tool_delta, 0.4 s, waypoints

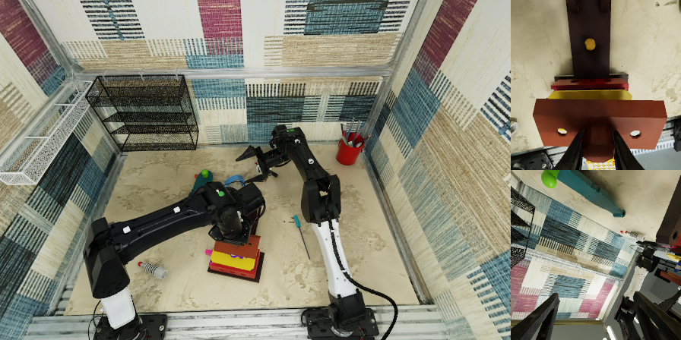R -54 696 569, -93 29 -24, 35 40 -85, 82. L -68 721 321, 7 100 6, 97 -5 -23, 30. Camera 881, -1 77 63, 100 2 0

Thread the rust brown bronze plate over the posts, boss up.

R500500500500500499499 L486491513507491499470
